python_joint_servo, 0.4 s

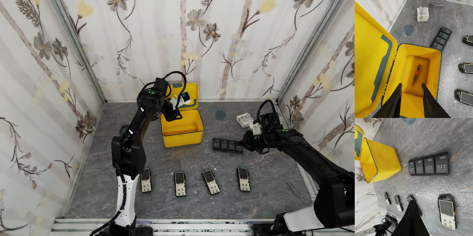R joints 5 85 62 -39 -25 34, 344 -197 150, 37 46 -81, -26 -78 -57, 0. L joints -15 129 129 -62 29 48, 495 84 198, 26 -56 -79, -94 -33 -8, 37. Camera -100 94 904, 63 0 -78, -2 -100 -2
right.servo_j([0.092, 1.492, 1.077, -0.673, -0.441, 0.590])
right.gripper.move(0.000)
left.servo_j([-0.267, 2.257, 2.252, -1.082, 0.510, 0.841])
left.gripper.move(0.037)

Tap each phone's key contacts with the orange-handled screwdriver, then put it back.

right.servo_j([0.076, 1.479, 1.069, -0.632, -0.454, 0.587])
left.servo_j([-0.255, 2.401, 2.446, -1.307, 0.567, 0.984])
left.gripper.move(0.036)
